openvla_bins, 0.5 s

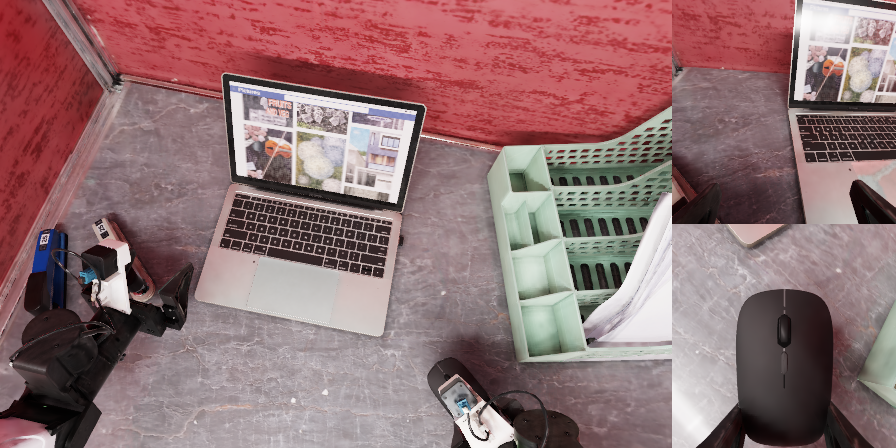R 191 258 647, -13 -19 97, 77 -63 -2, 57. L -257 59 693, 30 -71 64, 95 21 -21, 94. Camera 761, -1 -39 -92

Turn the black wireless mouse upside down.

114 120 119 179 120 80 125 128 128 128 128 128 128 255
